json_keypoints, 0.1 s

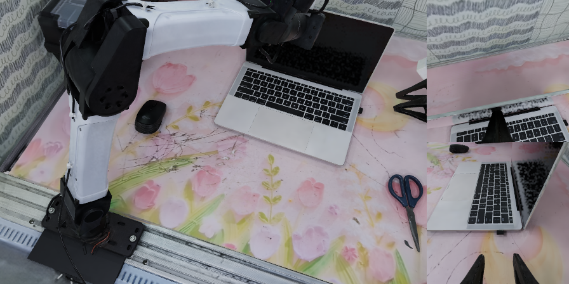R 443 -228 75, 6 87 -49, 100 -7 -1, 35. L 494 16 187, 81 -19 -56, -24 -97 -2, 0. Camera -135 -19 699, 49 20 -85, 33 -94 -3
{"right": {"points": [436.8, -332.5, 133.9, 416.1, -226.2, 75.4, 470.7, -230.0, 74.8]}, "left": {"points": [397.1, 38.3, 253.7, 491.6, 6.0, 186.3, 496.4, 25.4, 186.8]}}

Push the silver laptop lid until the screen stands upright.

{"right": {"points": [436.6, -332.5, 134.0, 415.3, -226.1, 75.7, 471.0, -230.0, 75.0]}, "left": {"points": [400.8, 38.1, 258.9, 497.6, 3.9, 195.9, 502.5, 23.3, 196.1]}}
